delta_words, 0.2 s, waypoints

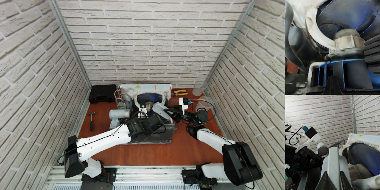R 149 567 388, -95 -17 27, 23 20 95, 16. L 8 617 360, -2 59 80, 100 1 1, 0. Camera 861, 1 75 66, 100 -2 0

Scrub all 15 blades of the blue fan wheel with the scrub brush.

R right 5 down 11 near 13 tipnear 1 ccw 1 tipright 1 close 16 L right 6 down 7 near 2 tipnear 1 cw 1
